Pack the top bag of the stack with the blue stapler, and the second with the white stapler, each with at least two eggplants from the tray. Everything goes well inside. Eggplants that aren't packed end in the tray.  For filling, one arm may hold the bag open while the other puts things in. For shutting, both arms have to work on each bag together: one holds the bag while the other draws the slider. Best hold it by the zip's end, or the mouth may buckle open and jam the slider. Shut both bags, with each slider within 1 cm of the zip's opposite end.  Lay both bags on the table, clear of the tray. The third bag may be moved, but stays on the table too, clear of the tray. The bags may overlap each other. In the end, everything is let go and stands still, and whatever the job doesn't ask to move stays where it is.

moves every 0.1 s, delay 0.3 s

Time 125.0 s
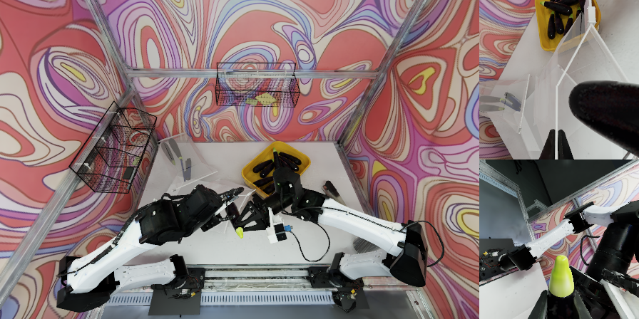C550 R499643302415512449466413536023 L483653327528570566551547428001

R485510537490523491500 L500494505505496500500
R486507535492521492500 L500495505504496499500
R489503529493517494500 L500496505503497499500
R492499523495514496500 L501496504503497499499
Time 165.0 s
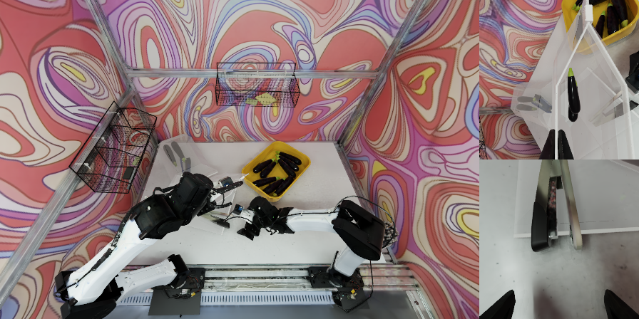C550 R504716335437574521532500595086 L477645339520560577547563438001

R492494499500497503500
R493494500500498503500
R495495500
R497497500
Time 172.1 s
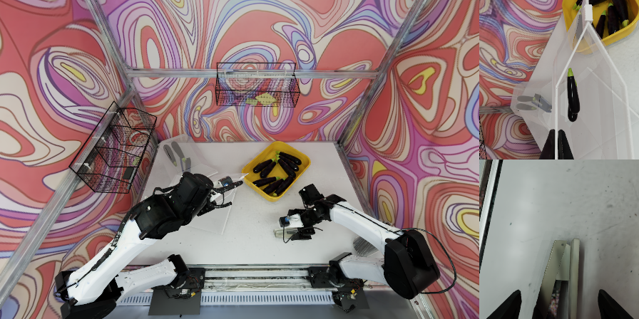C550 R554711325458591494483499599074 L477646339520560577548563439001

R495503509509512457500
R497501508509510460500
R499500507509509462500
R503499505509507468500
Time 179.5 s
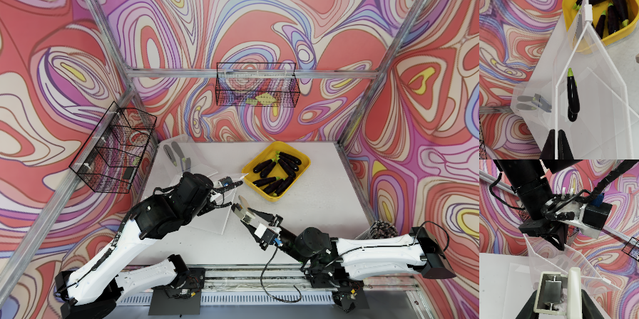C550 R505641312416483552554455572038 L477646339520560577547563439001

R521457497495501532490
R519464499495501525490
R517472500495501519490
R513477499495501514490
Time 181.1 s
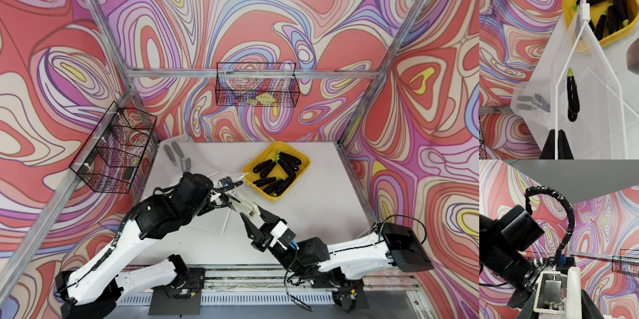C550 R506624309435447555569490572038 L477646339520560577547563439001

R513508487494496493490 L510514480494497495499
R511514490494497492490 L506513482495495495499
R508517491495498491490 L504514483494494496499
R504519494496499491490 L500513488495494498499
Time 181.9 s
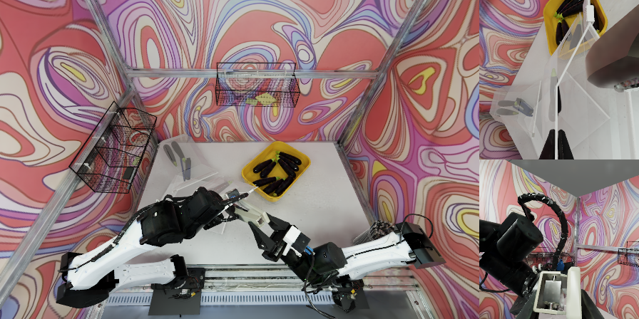C550 R511622302430454555564495577038 L484651329528564571549554432001

R499513500500500495490 L497502501500497501499
R500513500500500496490 L497502502500497501499
R500511499500500496490 L497502502
R500509499500500497490 L498502501
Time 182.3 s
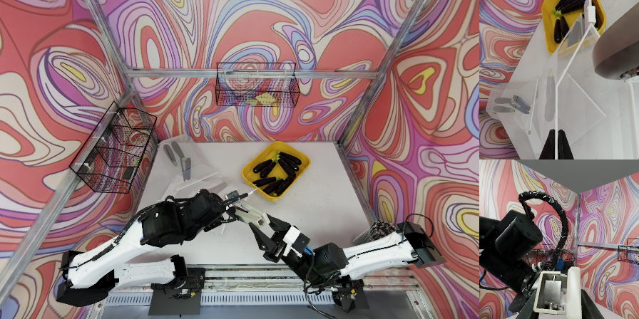C550 R511624302429457555563494577038 L484652328527566571550553432001

R500505499 L498501501
R500502500
hold
hold
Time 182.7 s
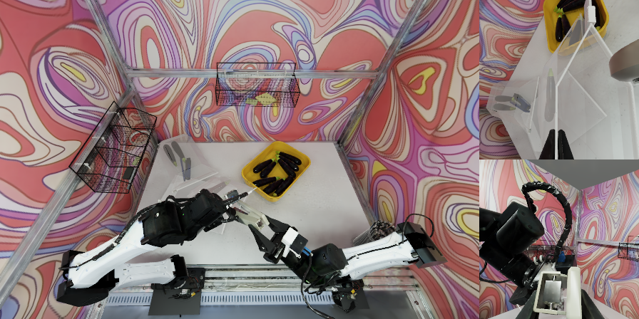C550 R511626302427459555563492577038 L484652328525566571552553433001

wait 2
R496503504501501499490
R492506508502501498490
R488509511503501497490
R485513512503501497490
R483515511502500497490
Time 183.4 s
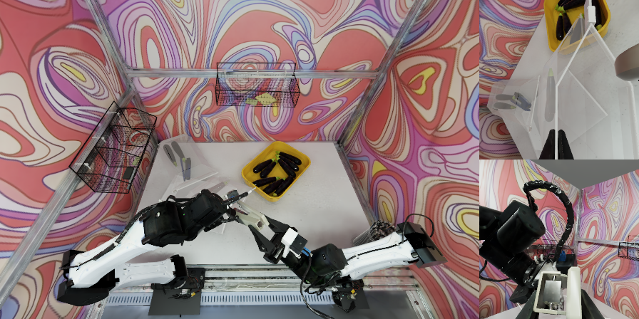C550 R511627302427460555563492577038 L483652328524566571552553433001

R484515510
R483515511500500499490
R483514513498500499490
R481514514497501499490
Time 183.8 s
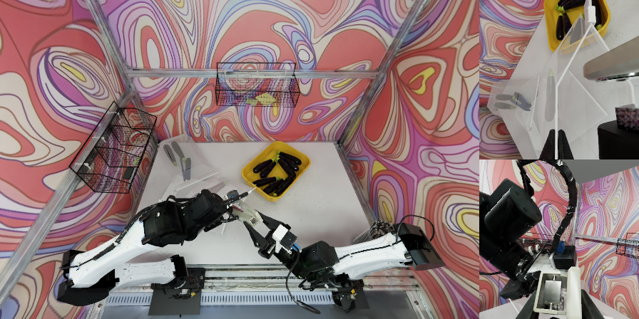C550 R508631306427463557565488575038 L483652328524566571552553433001

R480511516496502499490
R479510517496503499490
R480509519496503499490
R482511521495504499490
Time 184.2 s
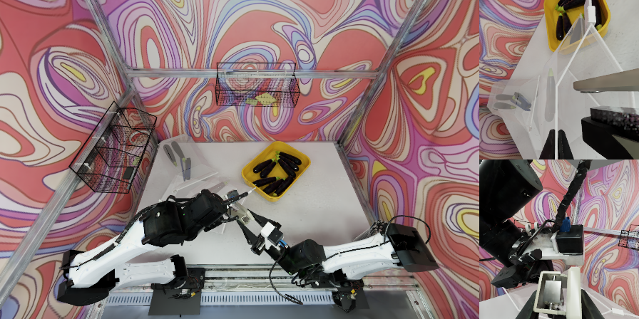C550 R503639311426468560566486574038 L483652328524566571552553433001

R483513523495504498490
R484512521495504499490
R486510519496504499490
R489505514497503500490
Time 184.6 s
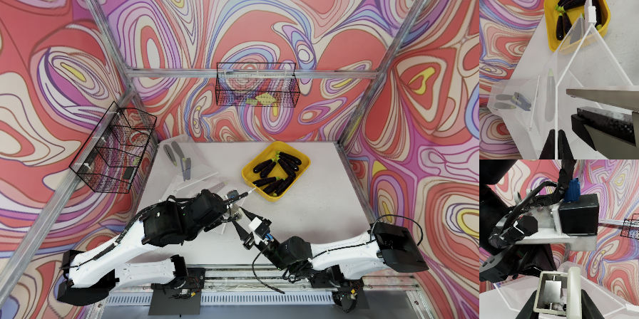C550 R498645316427474564568486572038 L483652328524566571552553433001

R492500511498502501490
R495495508499502503490
R496493507499502503490
R496493506500502503490
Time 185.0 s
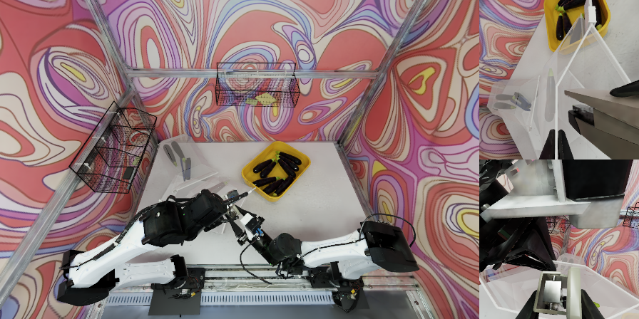C550 R494651320428480567569486571039 L483652328524566571552553433001

R497492506500502503490
R497492506500502503490
R497492506500502503490
R498493506500502503490
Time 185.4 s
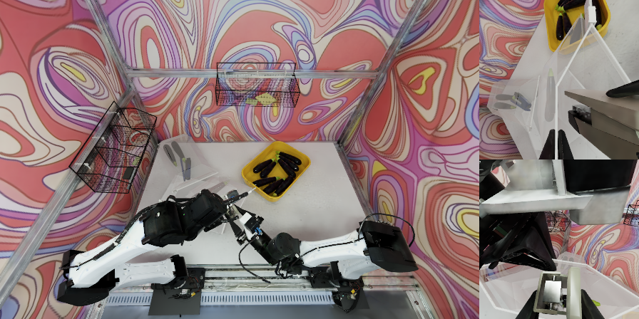C550 R494651320428481567569486571039 L483652328524566571552553433001

R500496504
R501497502
R501497501
R501497500
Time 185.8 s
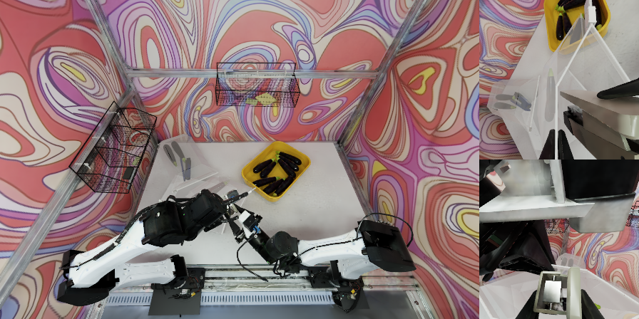C550 R493650321429480568570487570039 L483652328524566571552553433001

R500498500
hold
hold
hold
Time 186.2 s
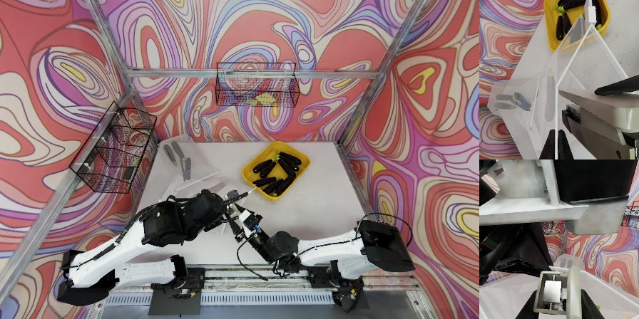C550 R493650322430479568571488569039 L483652328524566571551554433001

hold
R500500500500500499517
R500500500500500499517
R500500500500500499514
R500508500500500497500
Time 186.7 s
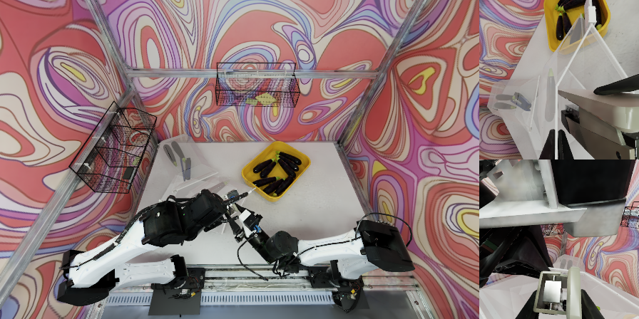C550 R493649322430479568571488569039 L483652328524566571551554433001

R499512500500500495500 L500498502
R499512500500499495500 L501498502
R499511500500500495500 L502497502
R499511500500499495500 L502497501
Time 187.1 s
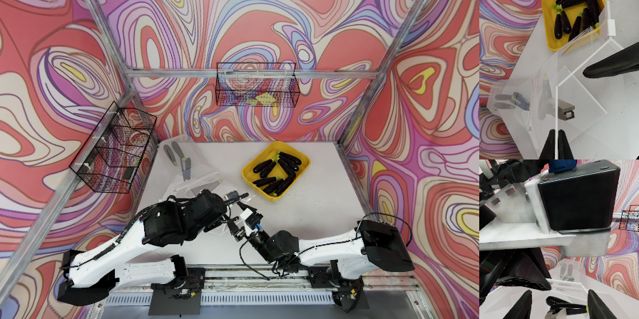C550 R493646322431476568572491569054 L483653328524567570550554432001

R499510499500499496500 L502497501
R500507499 L502498501
R500502499 L501498501
hold
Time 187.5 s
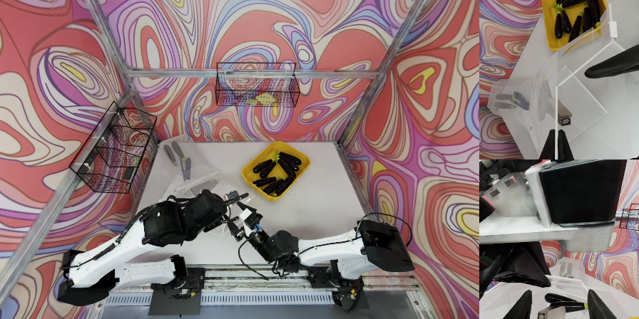C550 R493648322431477568571489569054 L483653328524567571550554432001

R500498500
R501498500
R501498500
R501498500
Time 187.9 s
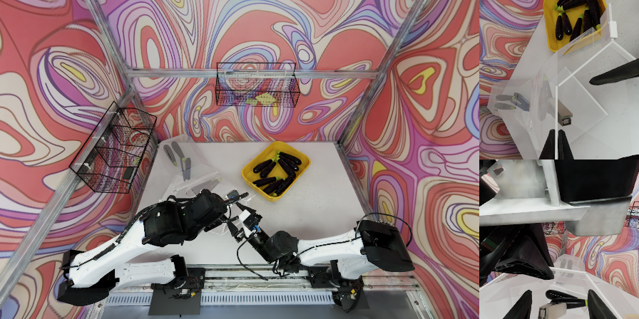C550 R493650322430479568571488570054 L483652328525566571551554433001

R501498500
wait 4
R509493490499500500500
R517487481498499500500
R523480481493495500500
R522478483489491499500
R522487495479486495500 L500501500
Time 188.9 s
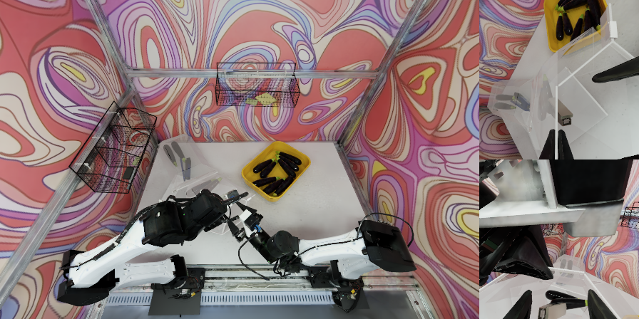C550 R494648321429479567570488570054 L483652328525566571552553433001

R518497500472481491500 L500502500
R518511502463479490494 L501507498502500501499
R518524499457477489494 L502511497503500502499
R514545494450477488494 L503520496505500504499
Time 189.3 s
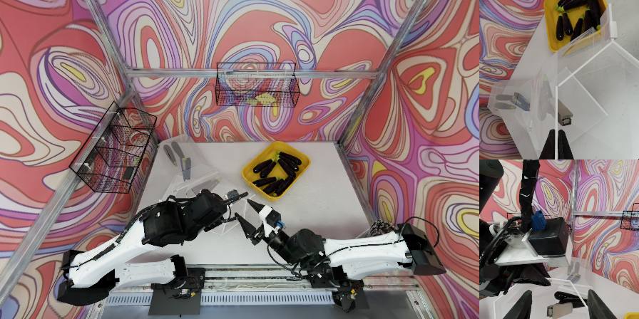C550 R505637317424481563564500577054 L483652328525566571552553433001

R512555492445478489500 L503526497506499506499
R509558491439481493500 L502530497507498507499
R508553490436483497500 L501531497508497508499
R508545491434487501494 L499531498509496508499
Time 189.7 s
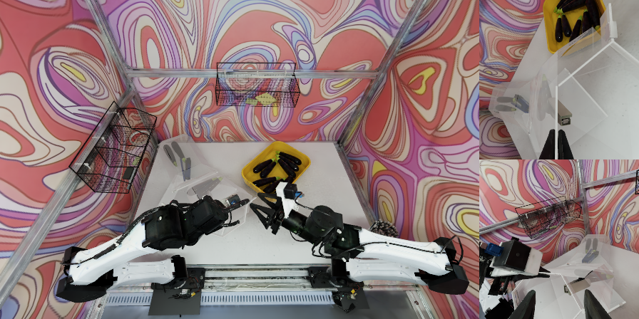C550 R514637321415504552551528581047 L485655327526563573550556434001

R507537492434490503494 L498531498510495508499
R507533495433492504500 L496529499509495508499
R507531498432494505500 L496526500509495507499
R508527502434496506500 L495521502508495507499
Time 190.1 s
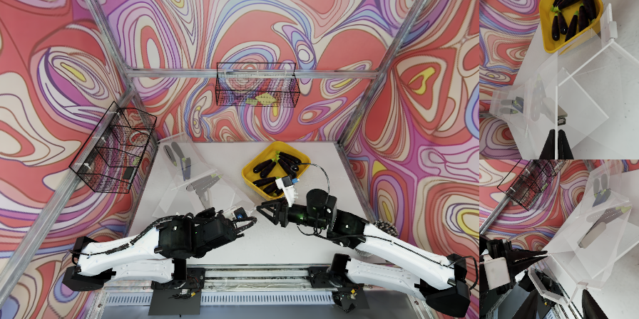C550 R519654324411532532545570555042 L487664324523560577544564437001

R508524504437497506500 L494517502507495506499
R508520505444498507500 L492512503505496505499
R507517506451498507500 L491509503503496505499
R505510504462498507500 L491507503502497505499
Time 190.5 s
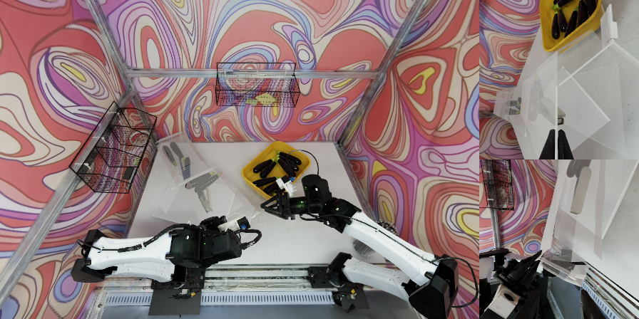C550 R524666329410541510542591499040 L488671322521555581542570442001

R503508502470498505500 L491506503502497506499
R501503499480497504500 L491506502502498506499
R500501498486497503500 L491506502502498506499
R499500498491498502500 L492507502502498506499
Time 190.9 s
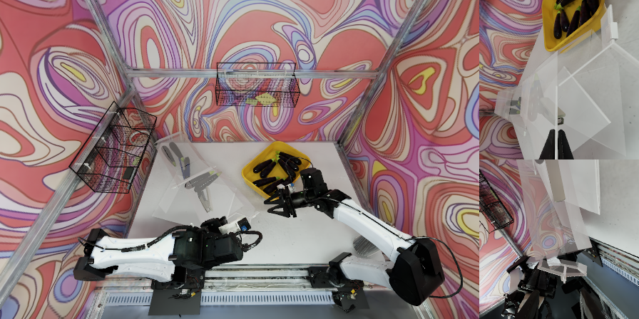C550 R527673333407537495535583457040 L489672323520553582544570444001

R499499498494498501500 L492506502501499506499
R499500499496498501500 L494504501501499505499
R499500500497499500500 L496502500500500503499
R499500500497499500500 L497502500
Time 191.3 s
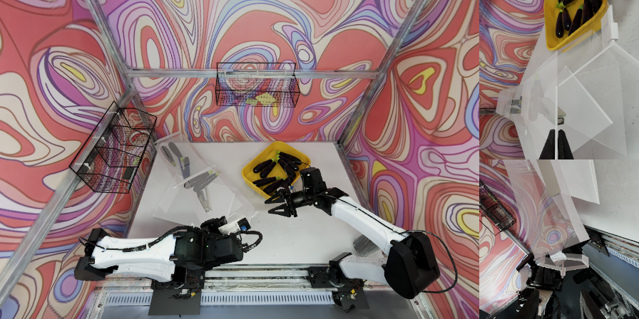C550 R527673333406533490534578447040 L488673323518552583543572446001

hold
hold
R499498501
R499498501
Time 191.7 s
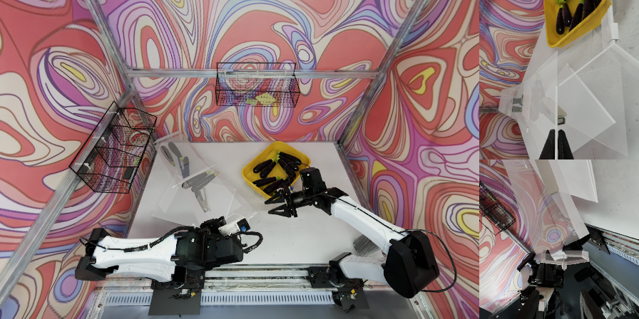C550 R528674333406533488534577445040 L487674323516552584542573446001

hold
hold
hold
R490505497502500501491
